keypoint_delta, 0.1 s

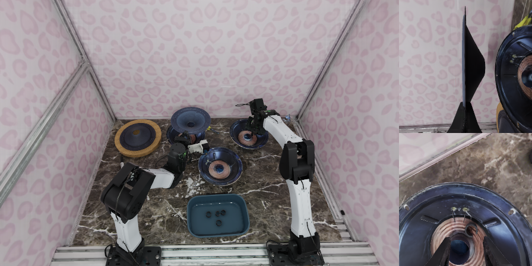R 301 811 700, 12 87 49, 91 10 -40, 37. L -61 712 586, 11 6 99, 0 100 -6, 2. Camera 906, 0 77 64, 100 0 0

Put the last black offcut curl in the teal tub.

R497520503506500500513498494 L500500500500495500500504500
